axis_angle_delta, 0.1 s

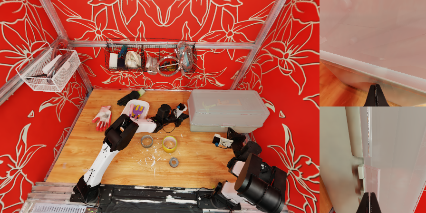R 318 -406 122, 99 1 -14, 14 -1 99, 2. L 434 -183 80, 34 -91 -23, -94 -35 1, 0. Camera -98 -34 794, 65 3 -76, 4 -100 -1

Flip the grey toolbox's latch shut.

right position: 0.3 0.0 0.1; rotation: 0.32 -0.88 0.35 0.3; gripper: 0.2
left position: -0.4 -0.4 0.0
